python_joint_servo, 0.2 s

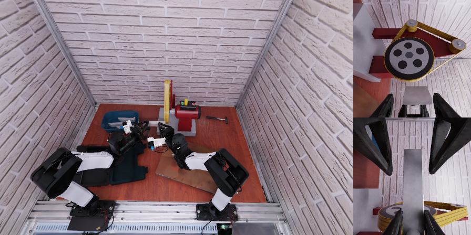R joints 42 95 40 56 6 -90, 368 -3 217, 82 58 0, 0 0 100, 27. L joints -29 89 31 58 8 -89, 369 69 214, 80 -60 1, -1 1 100, 53. Camera -132 -80 887, 65 -1 -76, 2 -100 3
right.servo_j([0.727, 1.662, 0.695, 0.986, 0.107, -1.578])
right.gripper.move(0.027)
left.servo_j([-0.510, 1.545, 0.546, 1.013, 0.137, -1.561])
left.gripper.move(0.053)

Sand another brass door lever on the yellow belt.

right.gripper.move(0.000)
left.servo_j([-0.505, 1.548, 0.546, 1.017, 0.141, -1.560])
left.gripper.move(0.047)
